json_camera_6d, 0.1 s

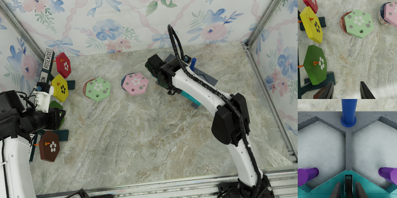R 133 -76 867, 38 -4 92, 79 54 -30, 22. L -326 49 690, 14 -17 98, 99 8 -12, 38. Camera 853, -2 -47 -88
{"right": {"position": [0.133, -0.076, 0.867], "rotation": [0.484, -0.844, -0.232, 0.789, 0.535, -0.303], "gripper": 0.022}, "left": {"position": [-0.326, 0.049, 0.690], "rotation": [0.062, -0.982, -0.176, 0.989, 0.084, -0.123], "gripper": 0.038}}

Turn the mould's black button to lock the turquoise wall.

{"right": {"position": [0.133, -0.077, 0.867], "rotation": [0.484, -0.844, -0.232, 0.788, 0.535, -0.303], "gripper": 0.019}, "left": {"position": [-0.326, 0.049, 0.690], "rotation": [0.062, -0.982, -0.176, 0.989, 0.084, -0.124], "gripper": 0.038}}
